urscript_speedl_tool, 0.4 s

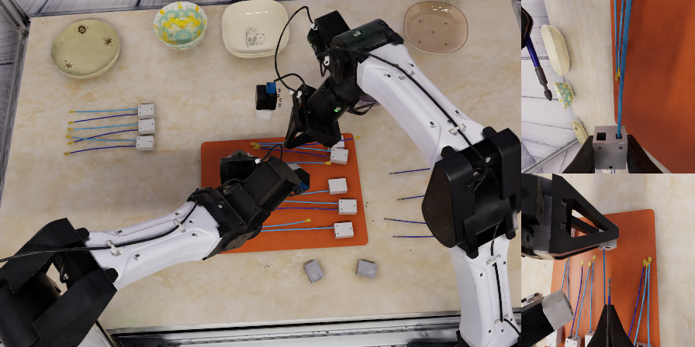R 28 740 354, -54 81 -24, -8 24 97, 1. L -65 777 331, -8 62 78, -1 78 -62, 24. Camera 853, -3 93 37, 100 4 0

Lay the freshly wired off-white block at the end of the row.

speedl(in_tool([0.010, -0.001, 0.007, 0.00, 0.00, 0.01]), a=5) # right
rq_move(255) # right
speedl(in_tool([0.015, 0.001, 0.000, 0.01, 0.00, 0.00]), a=5) # left
rq_move(255) # left
